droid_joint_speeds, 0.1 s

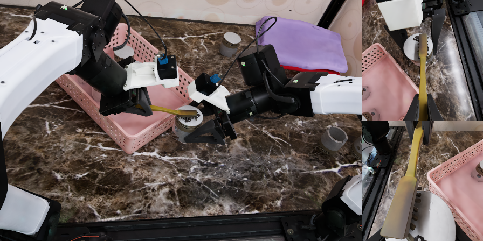R joints 42 81 45 -10 -39 -33, 194 9 138, -2 83 -55, 100 2 -1, 55. L joints -24 69 60 -59 38 65, 190 105 194, 2 -68 -73, -99 9 -11, 10. Camera -251 195 703, 61 -23 -76, -13 -97 19

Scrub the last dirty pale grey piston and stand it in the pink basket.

[0.00, 0.00, 0.00, 0.00, 0.00, 0.00, 0.84, 0.00, 0.00, 0.00, 0.00, 0.00, 0.00, 1.00]
